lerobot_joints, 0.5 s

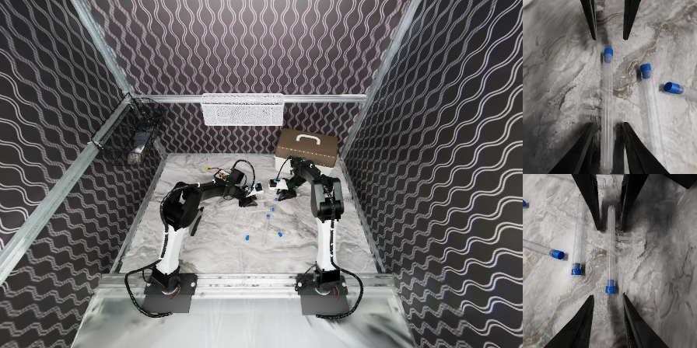R joints 8 128 99 -62 -34 -90, 405 -154 41, -10 55 -83, 99 13 -3, 37. L joints -30 127 84 -19 34 44, 388 -24 15, 5 -67 -74, -99 -13 4, 38. Camera -135 -57 891, 63 0 -78, 0 -100 0
{"right_j1.pos": 7.6, "right_j2.pos": 128.2, "right_j3.pos": 98.7, "right_j4.pos": -61.8, "right_j5.pos": -34.2, "right_j6.pos": -89.6, "right_grip.pos": 40, "left_j1.pos": -29.9, "left_j2.pos": 127.4, "left_j3.pos": 84.5, "left_j4.pos": -19.4, "left_j5.pos": 34.0, "left_j6.pos": 43.9, "left_grip.pos": 41}

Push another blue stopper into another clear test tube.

{"right_j1.pos": 7.5, "right_j2.pos": 126.5, "right_j3.pos": 98.7, "right_j4.pos": -62.5, "right_j5.pos": -34.3, "right_j6.pos": -91.2, "right_grip.pos": 41, "left_j1.pos": -29.9, "left_j2.pos": 123.5, "left_j3.pos": 84.2, "left_j4.pos": -19.3, "left_j5.pos": 35.1, "left_j6.pos": 43.8, "left_grip.pos": 41}
